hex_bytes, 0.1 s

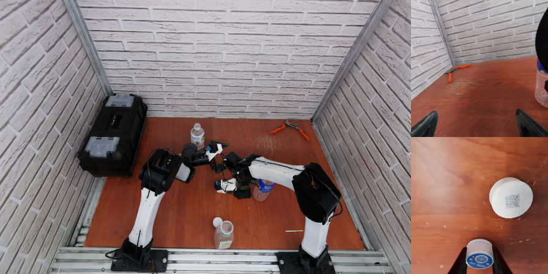R 171 879 388, 1 100 -1, 2 1 100, 29. L 121 785 535, 98 -3 18, 19 19 -96, 92. Camera 897, 2 78 63, 100 -2 0

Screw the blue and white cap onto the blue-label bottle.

7E07F27227E28007C6CC87FC85F83376F80D7E4000
